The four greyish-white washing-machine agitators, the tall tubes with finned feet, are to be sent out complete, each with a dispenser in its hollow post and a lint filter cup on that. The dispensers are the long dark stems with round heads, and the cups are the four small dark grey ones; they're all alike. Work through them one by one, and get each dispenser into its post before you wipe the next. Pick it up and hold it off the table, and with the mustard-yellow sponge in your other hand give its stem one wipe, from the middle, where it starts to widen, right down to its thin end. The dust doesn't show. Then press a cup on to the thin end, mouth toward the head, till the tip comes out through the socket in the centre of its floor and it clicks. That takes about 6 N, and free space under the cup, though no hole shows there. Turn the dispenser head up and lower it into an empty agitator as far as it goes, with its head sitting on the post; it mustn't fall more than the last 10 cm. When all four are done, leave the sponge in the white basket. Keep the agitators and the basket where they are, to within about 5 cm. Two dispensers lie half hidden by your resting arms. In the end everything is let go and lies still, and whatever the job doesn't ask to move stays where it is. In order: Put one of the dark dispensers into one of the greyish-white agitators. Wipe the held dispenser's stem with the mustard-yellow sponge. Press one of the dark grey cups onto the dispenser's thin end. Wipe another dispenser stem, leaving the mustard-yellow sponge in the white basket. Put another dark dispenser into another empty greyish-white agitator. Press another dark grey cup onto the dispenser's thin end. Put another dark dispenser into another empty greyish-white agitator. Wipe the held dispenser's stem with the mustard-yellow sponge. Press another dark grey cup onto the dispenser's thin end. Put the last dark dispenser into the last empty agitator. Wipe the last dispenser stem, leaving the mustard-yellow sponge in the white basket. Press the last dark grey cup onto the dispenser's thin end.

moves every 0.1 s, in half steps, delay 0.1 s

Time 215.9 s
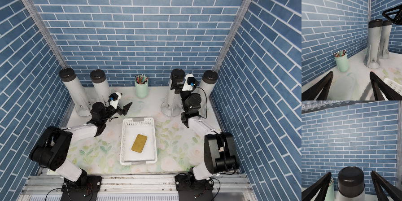C551 R550623392489467594599498511091 L465662385568499574573513433087

R528564472482510494500
R518538483488508495500
R509508485497506497500
R505488488
R504486491
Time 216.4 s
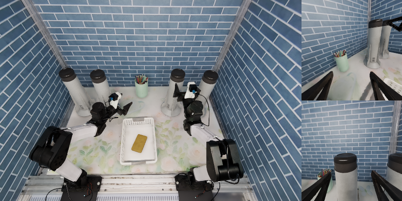C551 R554633390493475597600498507091 L465662385568499574573513433087

R501486489
R501486489
R502488491
R501492496
hold
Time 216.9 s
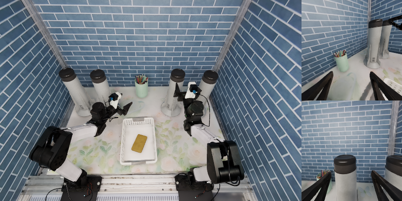C551 R554631388493473596600497506091 L465662385568499574573513433087

hold
hold
hold
hold
hold
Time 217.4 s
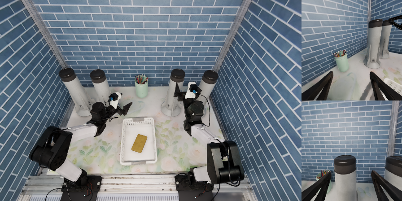C551 R554631388493474596600497506091 L465662385568499574573513433087

hold
hold
hold
hold
hold
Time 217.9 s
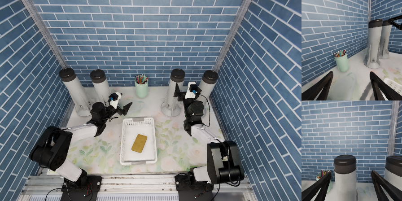C551 R554631389493474596600497506091 L465662385568499574573513433087

hold
hold
hold
hold
hold
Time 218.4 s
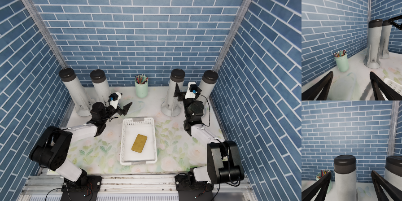C551 R554631389493474596600497506091 L465662385568499574573513433087

done
